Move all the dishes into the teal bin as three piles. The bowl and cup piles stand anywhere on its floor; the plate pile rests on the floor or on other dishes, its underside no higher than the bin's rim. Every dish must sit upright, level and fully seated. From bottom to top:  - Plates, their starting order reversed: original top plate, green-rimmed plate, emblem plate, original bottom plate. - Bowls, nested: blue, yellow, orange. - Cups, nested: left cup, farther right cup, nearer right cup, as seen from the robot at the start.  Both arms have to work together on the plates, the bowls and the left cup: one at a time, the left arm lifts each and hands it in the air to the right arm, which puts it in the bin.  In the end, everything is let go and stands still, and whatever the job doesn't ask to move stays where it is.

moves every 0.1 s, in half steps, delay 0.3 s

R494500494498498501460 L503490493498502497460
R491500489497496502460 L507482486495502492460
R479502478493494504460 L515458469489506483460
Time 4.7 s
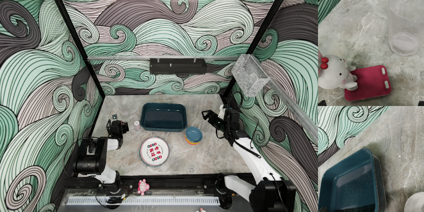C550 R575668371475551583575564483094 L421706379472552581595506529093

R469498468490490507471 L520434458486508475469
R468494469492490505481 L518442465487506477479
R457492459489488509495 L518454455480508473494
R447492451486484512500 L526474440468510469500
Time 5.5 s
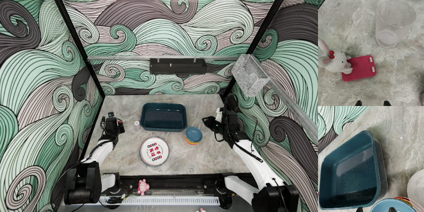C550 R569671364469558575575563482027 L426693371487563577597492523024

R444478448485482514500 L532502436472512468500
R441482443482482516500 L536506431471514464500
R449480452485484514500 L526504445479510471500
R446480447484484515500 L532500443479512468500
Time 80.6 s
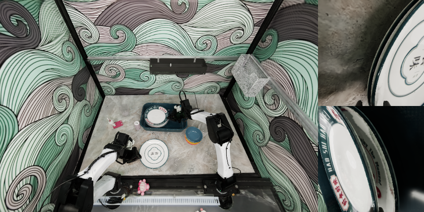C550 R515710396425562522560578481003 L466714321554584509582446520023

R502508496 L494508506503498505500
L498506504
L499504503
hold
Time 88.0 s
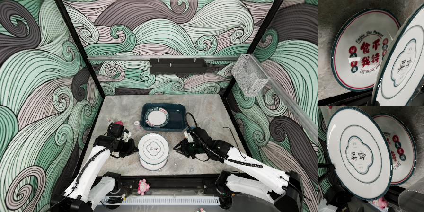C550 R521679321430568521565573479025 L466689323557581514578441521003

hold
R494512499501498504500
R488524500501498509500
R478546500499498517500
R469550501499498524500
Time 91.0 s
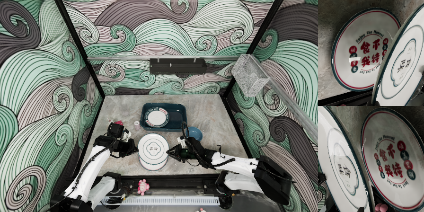C550 R511697322418553522548585478025 L466689323557581514578441521003

hold
hold
hold
R499500498500498500476
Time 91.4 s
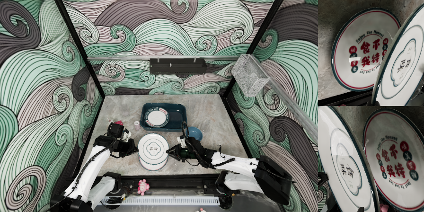C550 R511696322418552522548585479025 L466689323557581514578441521003

R499500498498498501476
R499500498498498501491
R500498500
hold
hold
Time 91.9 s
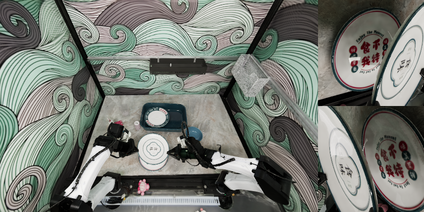C550 R511697322418553522549585479004 L466689323557581514578441522003

R498498497
R498498497
R498498497
R498498497
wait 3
L499500503503502501517
L499500503503502501517
L500500500500502500513
R502498506
R503498508506504498497 L499502496
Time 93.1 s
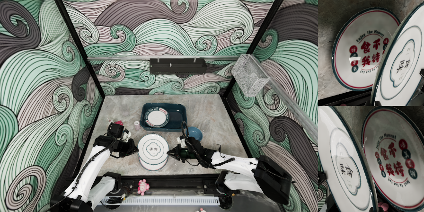C550 R511697322417552521548585478004 L466689323557581514578441522006

R502498506506504498497 L498502497
R502500506504504499497 L491494494
R503498508504504499497 L486484493
R504498517 L470480491499498498500
R505498526 L457484485499500496500
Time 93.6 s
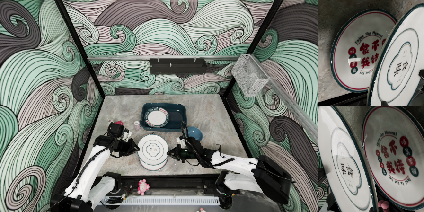C550 R510697321417552519548585477004 L466689323558580514578441519019

R504496543502500496497 L459524484499502491500
R501492557 L471556481500508486500
R494484557502494496497 L484574479499512484500
R493480562502492496497 L489574483499512484500
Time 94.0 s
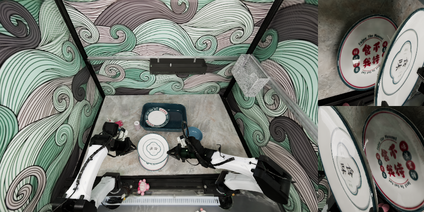C550 R511697324418552522548585477004 L461686324558580517576439522019

R496484567501490494497 L492562495507510486500
R500490574498490494497 L492558498509508485500
R502492573497490492497 L496548498508506487500
R502492568496488493497 L498536497506506491500
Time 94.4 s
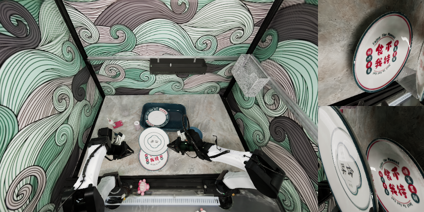C550 R512696335419553525549584478004 L457696322564576515573435522019

R502492568496488493497 L502526496505506492500
R500496540495488496497 L503518493503504493500
R500498540494488494497 L503514491498502494500
R501498545493488493497 L504510488
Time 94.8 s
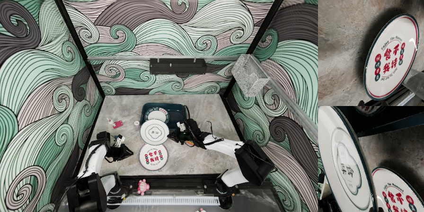C550 R512694351421556527551583478004 L455703323567572516570431518019

R499494565493488493497 L506508487494500494500
R503496546492490495497 L505508485494498494500
R505498540492490495497 L505508485494498494500
R503500541490490495497 L506508487495498496500
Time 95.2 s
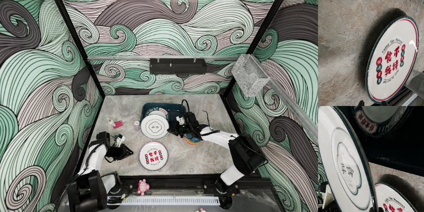C550 R513693361423558527554582480004 L455704324568571517570430515019

R502496561490490495497 L503504491
R501498542491492497497 L503502493
R505498540491492497497
R504502538488490496497
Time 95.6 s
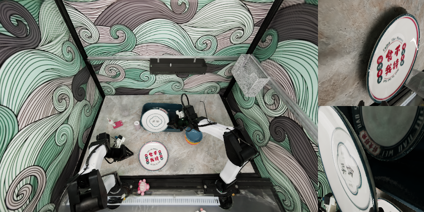C550 R513692373424560527556580481004 L455705323569571516569429516019

R502500551488490496497
R504500538489492498497
R506504524486492497497
R503504512487490499497
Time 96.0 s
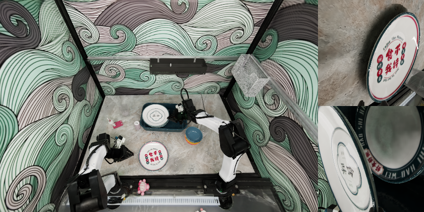C550 R514691384426561528558579482004 L456705322569570516568429516019

R499504513487490499497
R500506507486492500497
R502504503487492502497
R502504499487492502497
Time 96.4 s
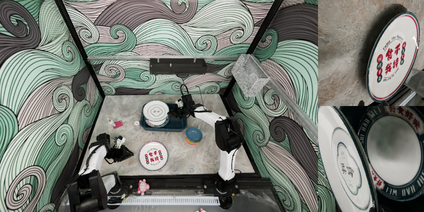C550 R515690393427563528560578482004 L456705322569570516568429516019

R500502493488492503497
R497506492488492503497
R496512491488492503497
R497514495488492503497
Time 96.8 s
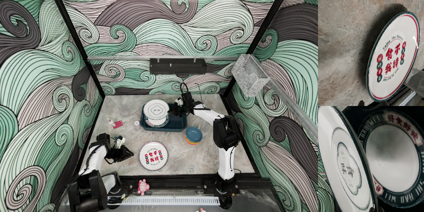C550 R515691396428564527561577482004 L456705322569570516568429516019

R497512492488494503497
R498506489489494502497
R498500487491494504497
R497498485491494504497
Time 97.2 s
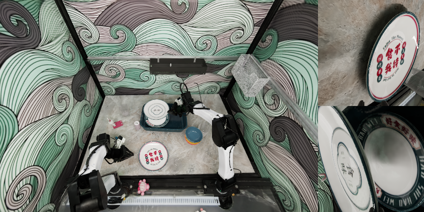C550 R515692398428565527562576482004 L456705322569570516568429516019

R498498487491494504497
R498498487491494504497
R497498488491494504497
R498500489492494503497
R499504491494496502497
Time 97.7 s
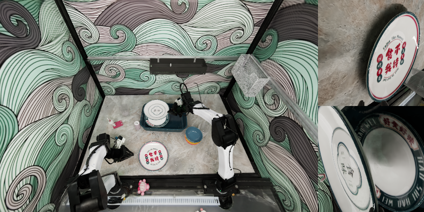C550 R515693397428565526562576481004 L456705322569570516568429517019

R500506493
R501504497
hold
hold
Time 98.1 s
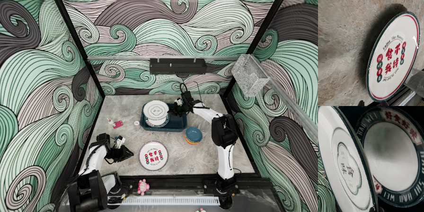C550 R515692396427564522561576480004 L456705322569570516568429517019

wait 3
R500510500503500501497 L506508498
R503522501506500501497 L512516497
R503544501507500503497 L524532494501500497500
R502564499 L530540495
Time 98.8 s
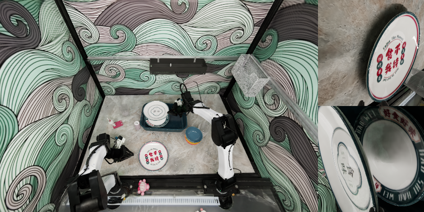C550 R515693396427565521561576480004 L456705322569570516568429517019

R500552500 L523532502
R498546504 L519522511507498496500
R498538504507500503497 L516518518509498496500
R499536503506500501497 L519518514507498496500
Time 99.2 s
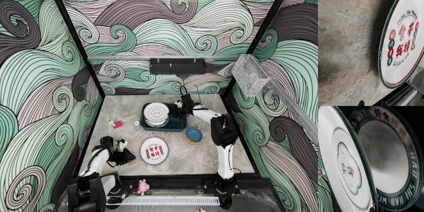C550 R515699395426564522561577480004 L459711318570570513568429519019

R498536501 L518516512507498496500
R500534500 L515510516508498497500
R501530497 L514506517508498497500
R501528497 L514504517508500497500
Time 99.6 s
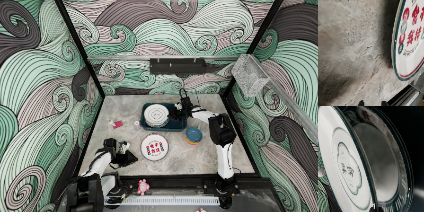C550 R515704396426564522561577481004 L462715317571569513567428520019

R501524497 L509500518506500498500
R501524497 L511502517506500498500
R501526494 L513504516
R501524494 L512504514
